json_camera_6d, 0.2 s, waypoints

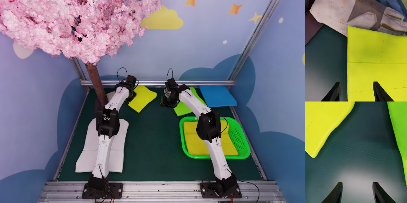R 83 29 1002, -33 38 86, 95 12 30, 51. L -179 -15 1053, -18 25 95, 63 -72 31, 52. Camera 879, 1 -64 -77
{"right": {"position": [0.083, 0.029, 1.002], "rotation": [-0.012, -0.916, 0.400, 0.945, 0.120, 0.303], "gripper": 0.051}, "left": {"position": [-0.179, -0.015, 1.053], "rotation": [-0.759, -0.651, 0.025, 0.626, -0.718, 0.306], "gripper": 0.052}}

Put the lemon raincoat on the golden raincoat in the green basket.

{"right": {"position": [0.084, 0.029, 1.002], "rotation": [-0.013, -0.920, 0.391, 0.944, 0.117, 0.308], "gripper": 0.052}, "left": {"position": [-0.173, 0.012, 1.077], "rotation": [-0.741, -0.671, 0.038, 0.633, -0.678, 0.374], "gripper": 0.052}}
